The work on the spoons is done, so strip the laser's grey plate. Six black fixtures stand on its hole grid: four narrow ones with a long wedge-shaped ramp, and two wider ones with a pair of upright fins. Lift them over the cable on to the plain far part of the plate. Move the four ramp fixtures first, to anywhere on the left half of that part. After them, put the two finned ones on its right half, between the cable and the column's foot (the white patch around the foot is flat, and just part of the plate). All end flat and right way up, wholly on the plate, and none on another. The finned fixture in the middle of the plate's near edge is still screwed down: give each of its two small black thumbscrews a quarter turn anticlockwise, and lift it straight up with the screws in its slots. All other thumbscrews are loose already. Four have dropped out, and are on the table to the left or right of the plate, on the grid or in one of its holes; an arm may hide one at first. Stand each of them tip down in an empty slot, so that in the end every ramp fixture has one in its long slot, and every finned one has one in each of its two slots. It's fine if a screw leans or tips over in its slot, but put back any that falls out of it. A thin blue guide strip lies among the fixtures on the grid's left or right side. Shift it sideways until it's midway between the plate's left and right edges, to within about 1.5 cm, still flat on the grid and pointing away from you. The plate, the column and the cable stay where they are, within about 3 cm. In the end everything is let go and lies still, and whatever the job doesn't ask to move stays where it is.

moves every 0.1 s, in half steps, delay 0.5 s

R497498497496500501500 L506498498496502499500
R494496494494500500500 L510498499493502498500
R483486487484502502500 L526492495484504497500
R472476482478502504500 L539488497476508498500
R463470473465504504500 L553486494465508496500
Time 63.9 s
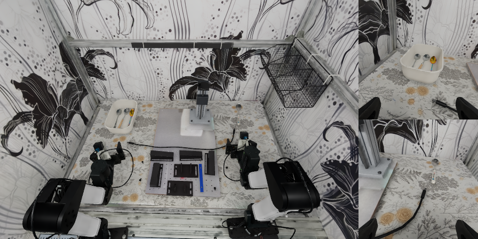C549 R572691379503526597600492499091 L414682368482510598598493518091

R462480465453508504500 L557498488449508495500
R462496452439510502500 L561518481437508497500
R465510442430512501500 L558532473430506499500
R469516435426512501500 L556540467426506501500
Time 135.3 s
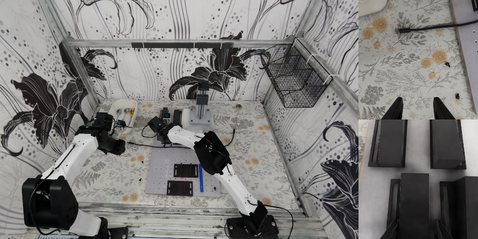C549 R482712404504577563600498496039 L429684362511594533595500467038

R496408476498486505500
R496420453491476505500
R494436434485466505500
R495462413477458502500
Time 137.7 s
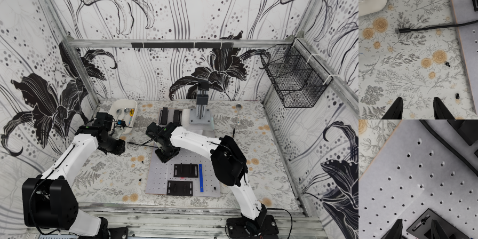C549 R483699355493599511577499564032 L429684362511594533595500467038

R502480434488466489500
R504484427486462486500
R503488444490470489500
R503496442489470487500
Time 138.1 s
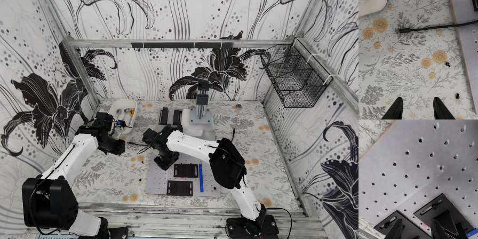C549 R484700345500600503566498575032 L429684362511594533595500467038

R508508444488472485500
R506510458491478486500
R505524466492482488500
R505534477492486490500
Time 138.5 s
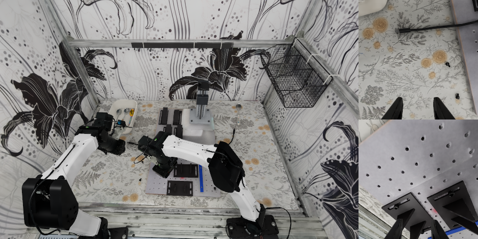C549 R484698334507600498552498585032 L429684362511594533595500467038

R507538483493488492500
R506540487495490493500
R506542492496492495500
R501538496497494497500
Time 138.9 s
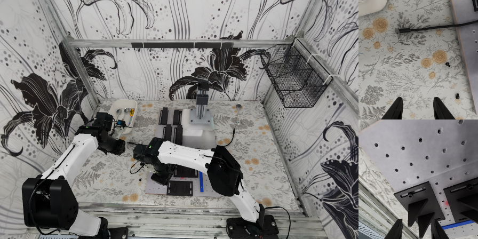C549 R484698327513599495543499590032 L429684362511594533595500467038

R499536498
R500534500
R502534499
R502534499
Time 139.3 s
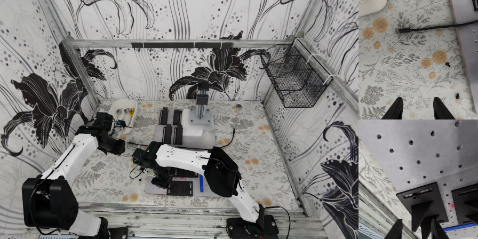C549 R485702325516599494540499592032 L429684362511594533595500467038

R502528499
R502522499
R504518499
R506518498
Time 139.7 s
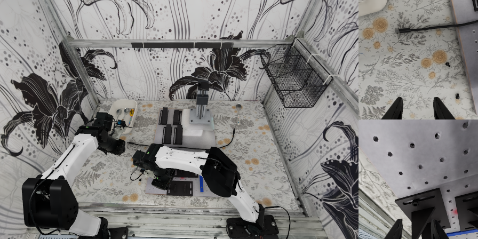C549 R485705325516599494539499592032 L429684362511594533595500467038

R506516498
R506516498
R504514499
R504510499
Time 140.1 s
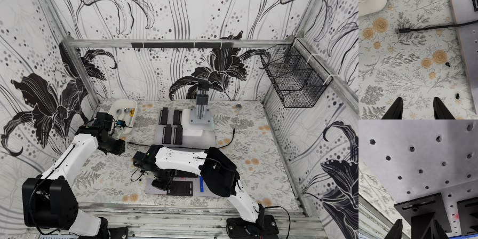C549 R484706326516599495539499592032 L429684362511594533595500467038

R502504499
hold
hold
hold
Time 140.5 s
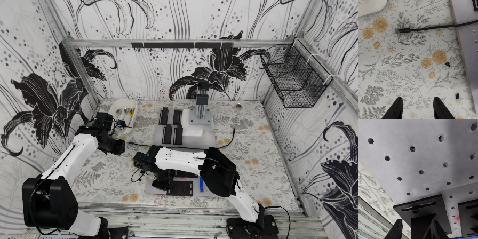C549 R485708325517598494538499593032 L429684362511594533595500467038

R499502498
R497504499
R499510496
R499516496
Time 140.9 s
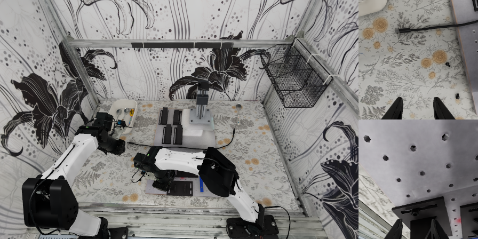C549 R485708325517598494537499593032 L429684362511594533595500467038

R501514496
R499514496
R501514496
R501512496
R501510496
R499504496
R497502497
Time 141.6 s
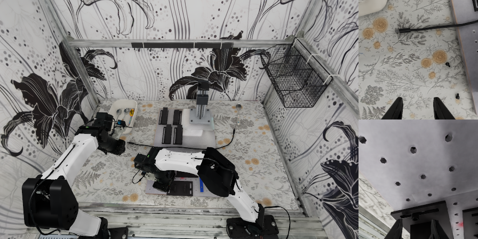C549 R485710325517598494537499593032 L429684362511594533595500467038

R497500497501500502493
R499500496501500502493
R499500496501500502486
R499498498503500501486
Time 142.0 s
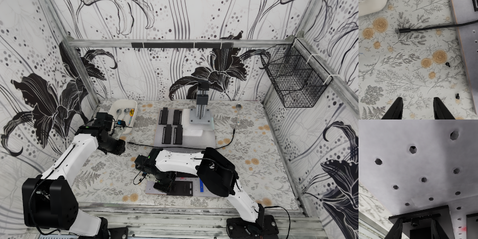C549 R486712325518598493537500593032 L429684362511594533595500467038

R501498502503500501487
R502498506504502499490
R501500502502502499493
R500500500500502500494
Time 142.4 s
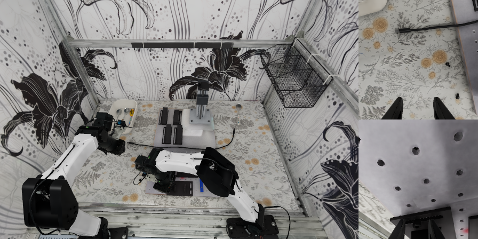C549 R485712324517598492537501593021 L429684362511594533595500467038

R500498500500502500495
R500500500500502500495
R500500500494458502492
R500498500487416505492
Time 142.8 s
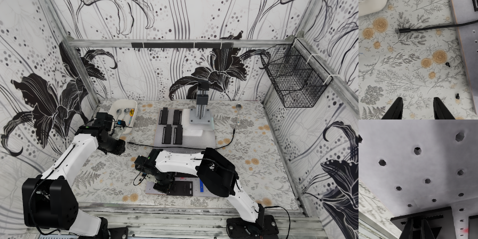C549 R486712324517598493537500593008 L429684362511594533595500467038

R500500500481378507492
R500500500477360508492
R499500498475350509492
R499500498475342509492
R499500498474338509492
R499500498474334509492
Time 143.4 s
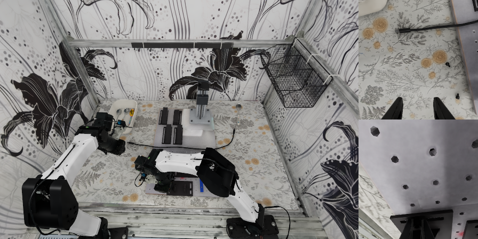C549 R486712325518598494511504599008 L429684362511594533595500467038

R501500496471332508492
R501500496471332508492
R501500496479378505492
R501500496484422503492
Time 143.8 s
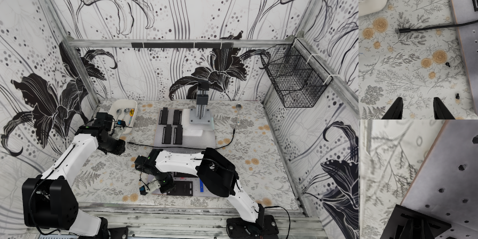C549 R486712325518598495447514584008 L429684362511594533595500467038

R501502496490458501492
R502502493492476501492
R502504493494486500492
R502504493494490500492
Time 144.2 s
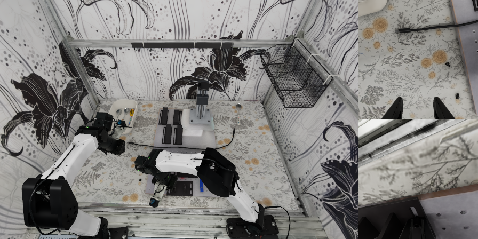C549 R486712325518598497405518525008 L429684362511594533595500467038

R502504493494492500492
R502504493496494499492
R502504493496494499514
R502504495496494499512
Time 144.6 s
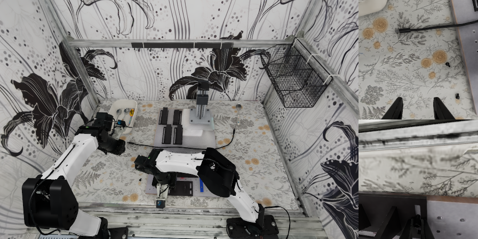C549 R486711325517598497402518510008 L429684362511594533595500467038

R502504495496494499510
R500502494496496499500
R500502494
R500500494
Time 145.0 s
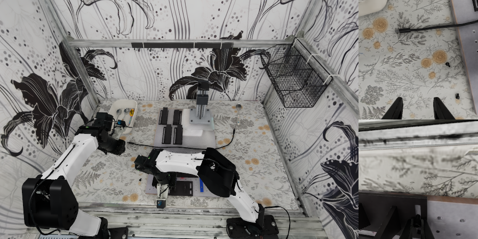C549 R486712325517598497402517509010 L429684362511594533595500467038

R501496496
R501490496
R501472496
R502456495
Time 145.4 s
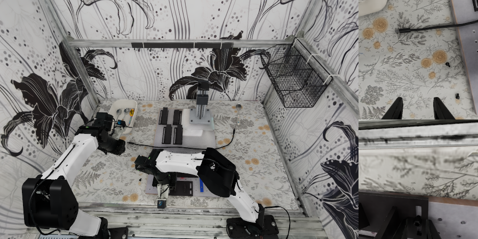C549 R486712325517598497402518507019 L429684362511594533595500467038

R502432499
R503414501
R507404502502504499500
R515404501501508497500
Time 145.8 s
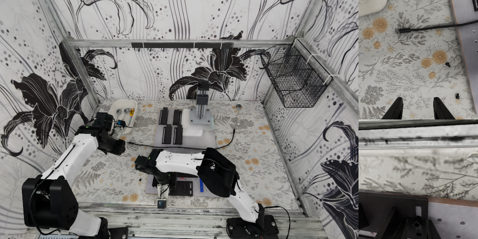C549 R486712325517598496402517506019 L429684362511594533595500467038

R521414499503516497500
R523422500503526497500
R525438500504540499500
R526448501506550500500
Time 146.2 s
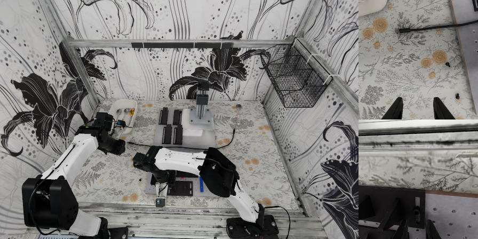C549 R484704325516598494402517506019 L429684362511594533595500467038

R527456503506558500500
R529464503506562500500
R529470503506562498500
R524472502506564498500
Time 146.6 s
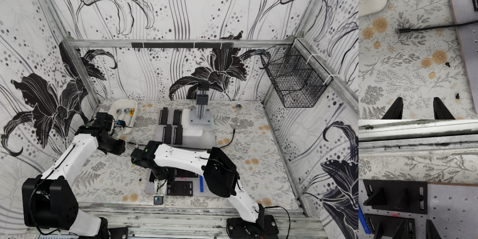C549 R486698324518598492403519512019 L429684362511594533595500467038

R520472503507564502500
R518472504507564502500
R517470507508564504500
R513470508510564503500
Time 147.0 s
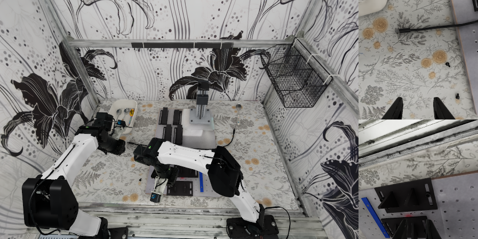C549 R489696323517598488409521537019 L429684362511594533595500467038

R513474508510566503500
R513474508508566504500
R512474509508564504500
R512474509508564506500
